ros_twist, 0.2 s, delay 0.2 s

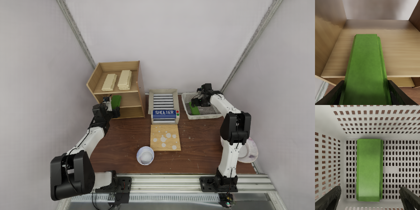R 532 -290 106, 44 2 -90, 4 -100 0, 89. L 433 364 192, 89 5 -44, 6 -100 0, 70. Camera -42 39 795, 64 1 -77, 0 -100 -1

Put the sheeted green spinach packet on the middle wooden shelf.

right_twist: {linear: {x: 0.000, y: 0.000, z: 0.000}, angular: {x: 0.00, y: 0.00, z: 0.00}}
right_gripper: {position: 0.090}
left_twist: {linear: {x: 0.022, y: 0.002, z: -0.017}, angular: {x: -0.01, y: -0.01, z: 0.00}}
left_gripper: {position: 0.064}
